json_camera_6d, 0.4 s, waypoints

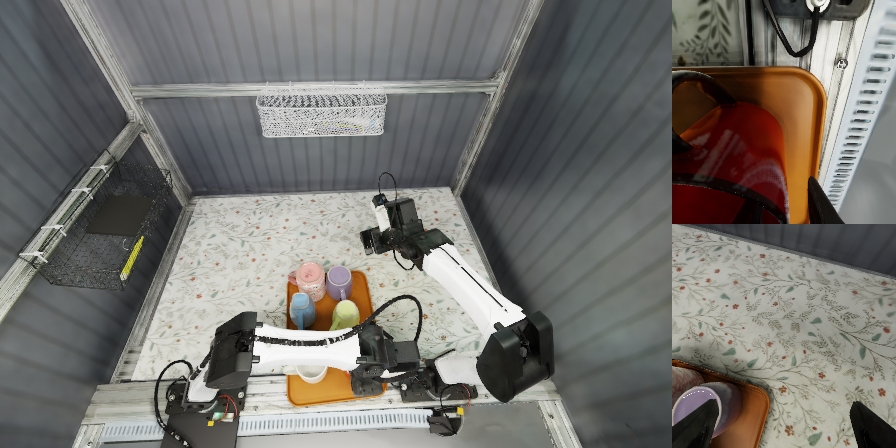R 123 29 827, -26 -6 96, 93 -30 23, 90. L 66 387 715, 0 64 77, 10 77 -63, 28. Camera 874, -1 -64 -77
{"right": {"position": [0.123, 0.029, 0.827], "rotation": [-0.271, -0.953, -0.137, 0.927, -0.296, 0.231], "gripper": 0.090}, "left": {"position": [0.066, 0.387, 0.715], "rotation": [0.995, -0.075, 0.062, 0.098, 0.767, -0.634], "gripper": 0.028}}

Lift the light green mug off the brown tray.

{"right": {"position": [0.126, 0.031, 0.823], "rotation": [-0.225, -0.966, -0.125, 0.914, -0.254, 0.318], "gripper": 0.050}, "left": {"position": [0.067, 0.378, 0.705], "rotation": [0.994, -0.074, 0.076, 0.105, 0.767, -0.633], "gripper": 0.028}}
